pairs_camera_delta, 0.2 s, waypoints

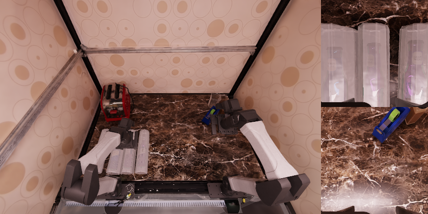R 326 150 750, 0 27 96, 100 0 0, 74. L -196 260 844, 1 39 92, 100 -1 0, 74. Camera 876, 0 -64 -77

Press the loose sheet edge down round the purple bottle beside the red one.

R: position x=+0 y=+0 z=+0 grip=-1 | L: position x=+2 y=+27 z=+13 rotation rx=-3.0 ry=-0.8 rz=+0.6 grip=-1
